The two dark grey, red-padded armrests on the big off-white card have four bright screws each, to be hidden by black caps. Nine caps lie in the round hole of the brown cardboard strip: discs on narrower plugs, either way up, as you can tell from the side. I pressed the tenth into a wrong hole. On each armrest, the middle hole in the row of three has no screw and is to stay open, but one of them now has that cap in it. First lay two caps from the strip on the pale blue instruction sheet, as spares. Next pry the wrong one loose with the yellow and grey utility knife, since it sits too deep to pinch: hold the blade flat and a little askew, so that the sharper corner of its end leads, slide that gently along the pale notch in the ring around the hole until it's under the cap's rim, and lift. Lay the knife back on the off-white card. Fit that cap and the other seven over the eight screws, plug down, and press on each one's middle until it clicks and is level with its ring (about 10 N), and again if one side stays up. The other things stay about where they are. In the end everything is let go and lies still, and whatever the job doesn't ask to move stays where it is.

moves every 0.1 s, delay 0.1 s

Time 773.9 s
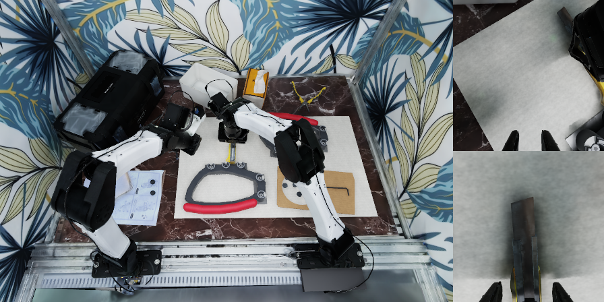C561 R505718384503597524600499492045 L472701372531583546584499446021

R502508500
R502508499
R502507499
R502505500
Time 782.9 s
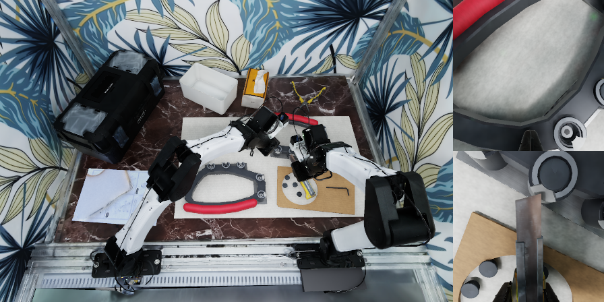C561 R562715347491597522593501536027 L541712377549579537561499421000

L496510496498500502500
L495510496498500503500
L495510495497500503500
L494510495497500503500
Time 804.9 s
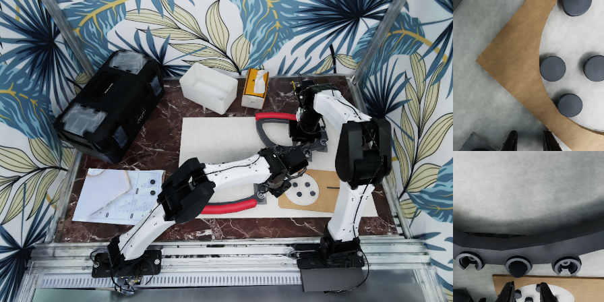C561 R561706370496600493600503491024 L541720338517596522561507421024

R498496497498505497500 L537472499504503482500
R500496497499503497500 L537472499504503482500
R500496497499502497500 L537472499504503482500
R500496497499501497500 L537472499504503482500
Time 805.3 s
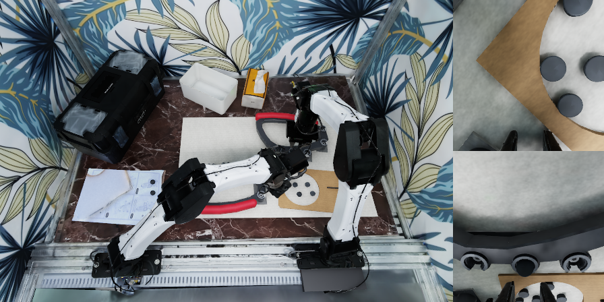C561 R560706369496600492599503487024 L541720338517596522562507422024

R500496497499501497500 L537472499503503482500
R500496498 L537472499503503482500
R500496499 L537472499503503482500
R501498499 L537472499503503482500
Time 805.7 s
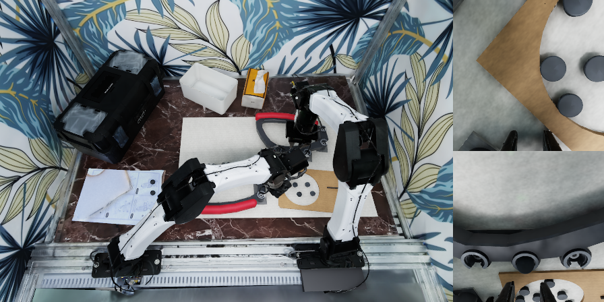C561 R559706369498600491599501486024 L541720338517596522562507422024

L537472499503503482500
L537472499503503482500
L537472499503503482500
L537472499503503482500
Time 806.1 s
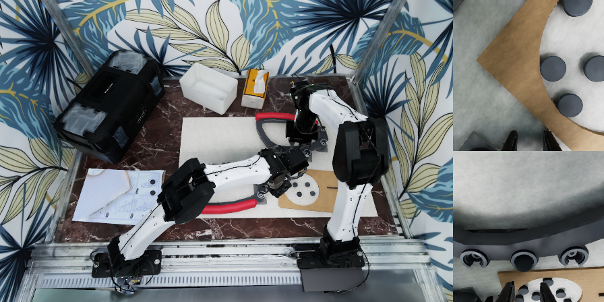C561 R560706369499600491599500486024 L541720338517596522562507422024

L500500500500500500500
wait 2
L502499499
L502494499
L502490499
L507484499500501497500
L514478500501502493500
L528476501503503486500
L541473502504504480500
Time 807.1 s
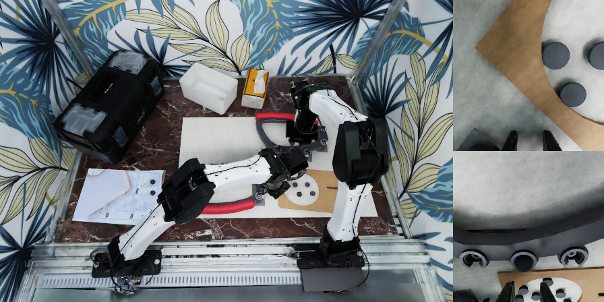C561 R560706369499600491599500486024 L539720337514597521562508422024

L544472503505504479500
L547471503505504477500
L545471502505504478500
L545471502505504478500
L545471502505504478500
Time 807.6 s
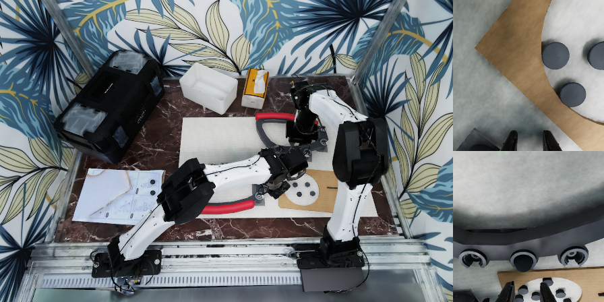C561 R560706368499600491599500486024 L539720337514597521562508422024

L545471502505504478500
L545471502505504479500
L545471502505504479500
L545471502504504479500
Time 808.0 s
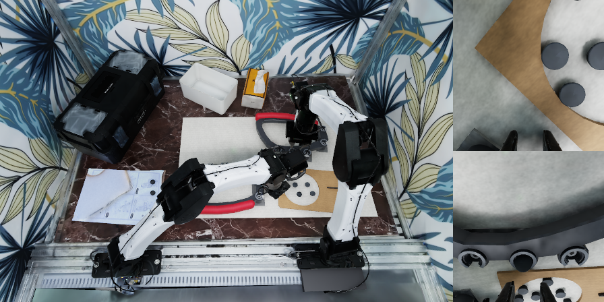C561 R560706368499600491599500486024 L539720337515597521562508422024

L544471502504504479500
L544471503504504479500
L544471503505504479500
L541472505505503480500
L534472513507501483500
L526473519507499485500
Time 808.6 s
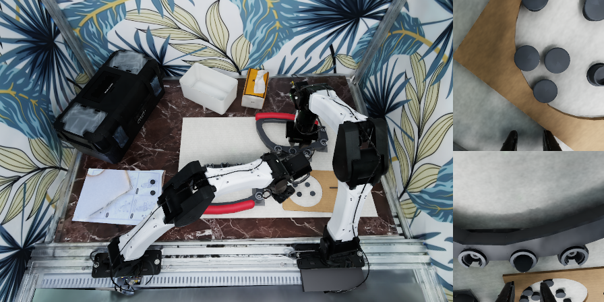C561 R560706368499600491599500486024 L544719333522596517559501419024

L521475519507499488500
L518477516507499489500
L514478514506499491500
L510481511504499493500
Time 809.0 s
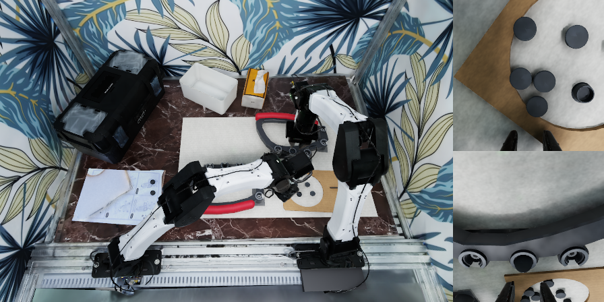C561 R560706368499600491599500486024 L549718334529594520558499419024

L505484508503499496500
L502489505502499498500
L500495502
hold
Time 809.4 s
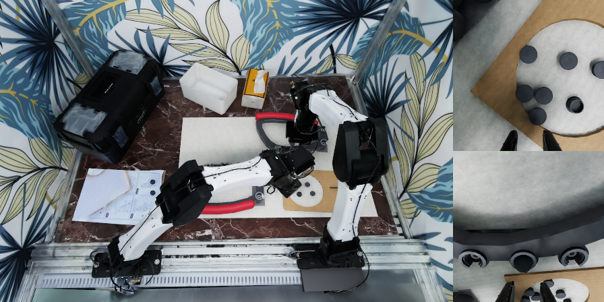C561 R560706368499600491599500486024 L551713337534591523559498419024

L498503499
L498503499
L498503499
L498503499
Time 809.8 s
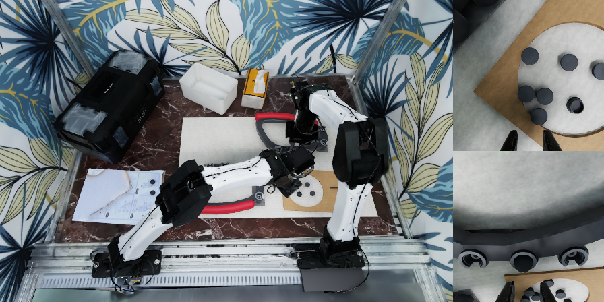C561 R560706368499600491599500486024 L551713337534591524559499419024

L498503498
L499503498
L498503499
L499502499
L499502500
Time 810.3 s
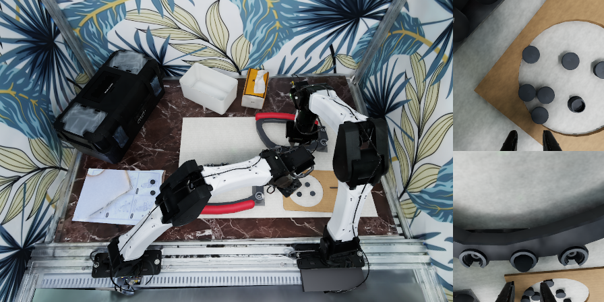C561 R560706368499600491599500486024 L550713337533591523559499419024

L500502499
hold
hold
L504503500
L509505500
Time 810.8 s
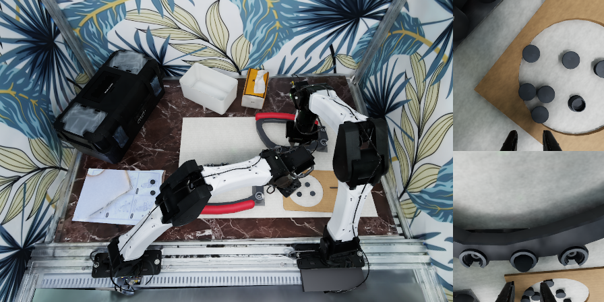C561 R560706368499600491599500486024 L550713337533591523559499419024

R499505502500501500500 L512511500
R498510504500502500500 L511522499
R497513504 L504534496498500504500
R497515503 L500537494498500505500
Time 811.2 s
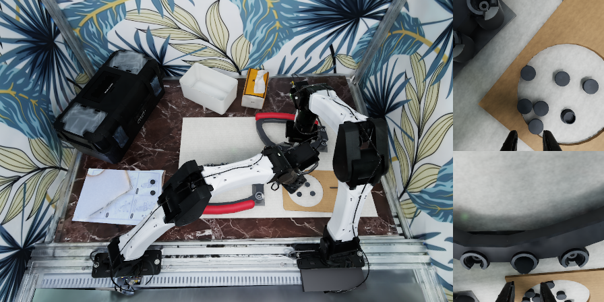C561 R560706369499600492599500485024 L554710339536590525559499419024

R498517501 L499529494498500504500
R499519500 L500523495499500503500
R499517500 L500522496
R499515500497501499500 L499522496
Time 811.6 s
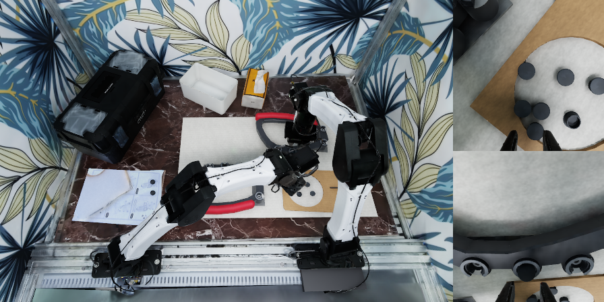C561 R559708369499600494599500485024 L554713339535590525559499419024

R499513500497501499500 L499522496
R499513499497501499500 L499522496
R500513499496501499500 L498520495498500503500
R500513498496500500500 L498515496
